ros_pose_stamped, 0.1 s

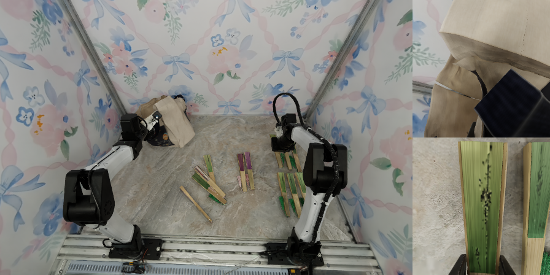R 463 -327 51, 29 1 -96, 0 -100 -2, 29. L 500 328 215, 92 6 -39, -27 -62 -74, 6. Camera -94 2 850, 62 4 -78, 3 -100 -3
right_pose: {position: {x: 0.4633, y: -0.3270, z: 0.0515}, orientation: {x: -0.989, y: 0.003, z: -0.146, w: 0.008}}
right_gripper: {position: 0.0290}
left_pose: {position: {x: 0.5001, y: 0.3282, z: 0.2146}, orientation: {x: -0.758, y: 0.346, z: -0.487, w: 0.264}}
left_gripper: {position: 0.0064}

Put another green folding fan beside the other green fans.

right_pose: {position: {x: 0.4790, y: -0.3302, z: 0.0387}, orientation: {x: -0.982, y: 0.008, z: -0.187, w: 0.003}}
right_gripper: {position: 0.0103}
left_pose: {position: {x: 0.5001, y: 0.3281, z: 0.2145}, orientation: {x: -0.757, y: 0.346, z: -0.487, w: 0.263}}
left_gripper: {position: 0.0000}
